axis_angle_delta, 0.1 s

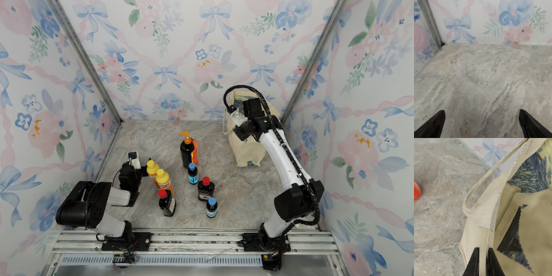R 418 -200 290, 63 12 -77, 55 -76 33, 9. L 362 311 94, 95 10 -29, 10 -100 -2, 92. Camera -126 -41 889, 63 0 -78, 0 -100 1

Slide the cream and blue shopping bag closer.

right position: -1.4 1.6 -0.7; rotation: 0.13 0.13 -0.98 15.2; gripper: 0.0
left position: 0.0 0.0 0.0
